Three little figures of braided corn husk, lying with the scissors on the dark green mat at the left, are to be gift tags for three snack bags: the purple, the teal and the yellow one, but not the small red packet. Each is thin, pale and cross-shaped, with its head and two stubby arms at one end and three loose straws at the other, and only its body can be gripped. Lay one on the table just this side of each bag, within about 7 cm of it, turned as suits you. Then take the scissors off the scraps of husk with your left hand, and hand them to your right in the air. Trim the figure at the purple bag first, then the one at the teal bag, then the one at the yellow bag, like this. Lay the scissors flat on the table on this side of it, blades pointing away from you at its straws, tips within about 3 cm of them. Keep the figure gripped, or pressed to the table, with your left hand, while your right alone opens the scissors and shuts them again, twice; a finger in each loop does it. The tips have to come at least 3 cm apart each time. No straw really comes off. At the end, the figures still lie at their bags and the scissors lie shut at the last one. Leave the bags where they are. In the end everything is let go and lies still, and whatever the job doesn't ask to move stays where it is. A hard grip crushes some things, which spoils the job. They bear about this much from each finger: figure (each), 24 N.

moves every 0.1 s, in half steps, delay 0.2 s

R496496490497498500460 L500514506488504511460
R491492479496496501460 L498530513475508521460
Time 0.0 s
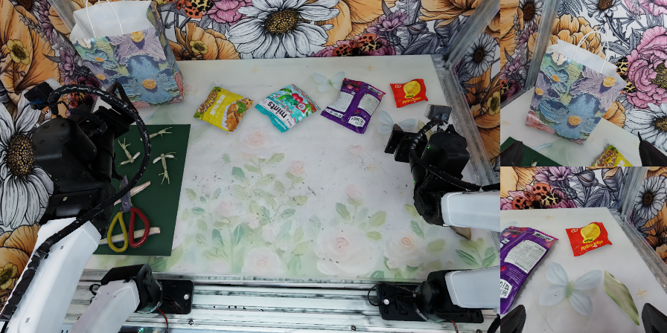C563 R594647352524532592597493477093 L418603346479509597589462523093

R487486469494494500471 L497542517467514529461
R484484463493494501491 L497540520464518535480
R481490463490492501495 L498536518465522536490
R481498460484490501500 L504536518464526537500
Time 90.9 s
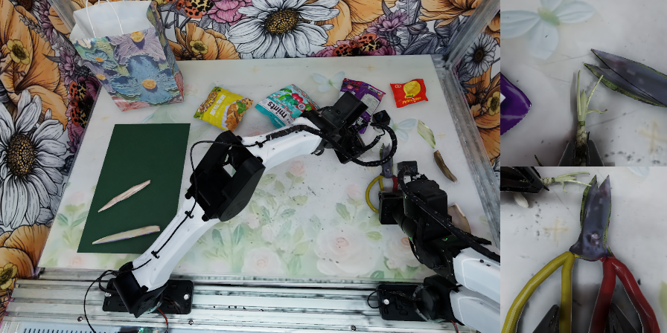C563 R578669319505568573600495499040 L563671351563575518528500404010

R499498496
hold
hold
hold
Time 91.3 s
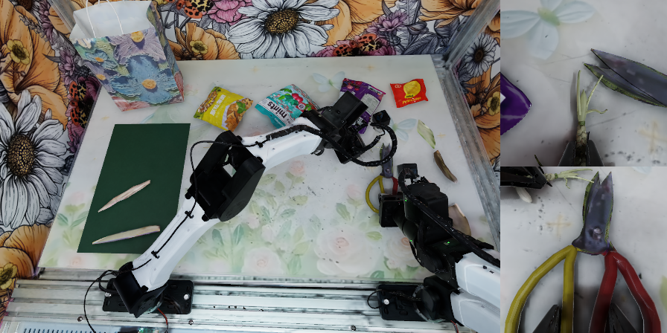C563 R578669317504569573600495500040 L563671351563575518528500404010

hold
R501498501501500501460
R501498501500500500460
R500498503500500500474
R497498503500500500474
R500498503503500500474
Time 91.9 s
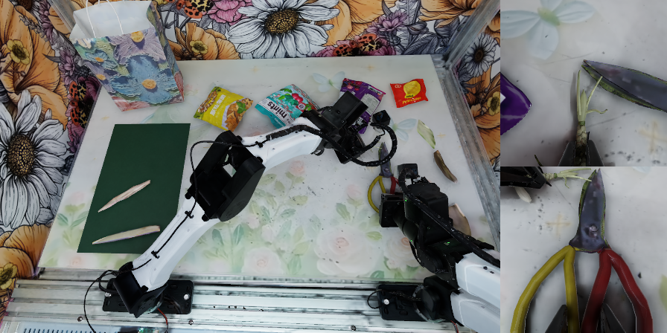C563 R578669317504569573600495499027 L563671351563575518528500404010

L501498501501500499524
L501498501501500499524
R500486497 L500484506503498500514
R500474492 L498472510
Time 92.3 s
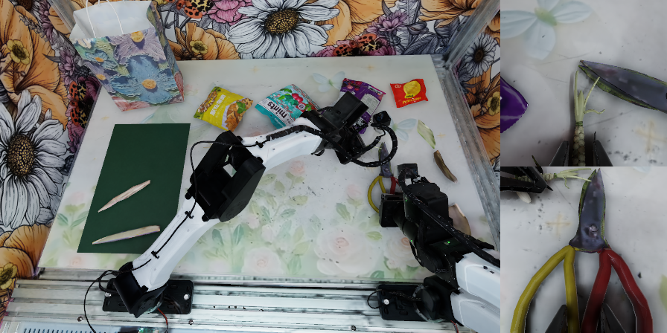C563 R578669317504569572600495499027 L564671350563575517527499404027

R499450487 L497450511503498503500
R495430491 L494426511501500504500
R478428491 L484410515503502506500
R465440486 L477406516506504506500
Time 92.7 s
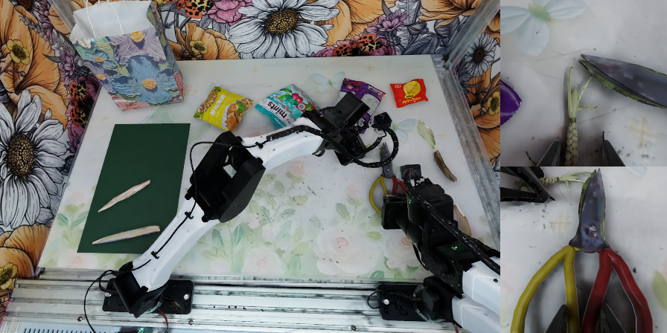C563 R578665316503568573600496500027 L563670348561577516527498404034

R451468483494506497490 L456426515503504509500
R451486486496510496490 L442434520504504510500
R449492493500516497490 L432442524505504509500
R448488500508518500490 L430450522506506506500
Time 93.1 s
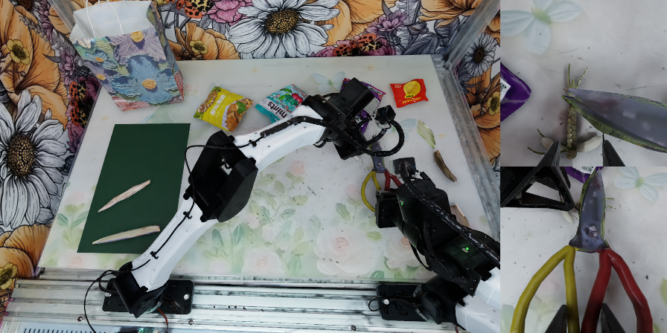C563 R568656314498569573600496507027 L559663348556582512525497403034

R442478509514520503490 L429462518504508507500
R439474511517520506490 L432470515504508507500
R435470515517518509490 L435474515504510507500
R433472514515518507490 L435474513504510507500
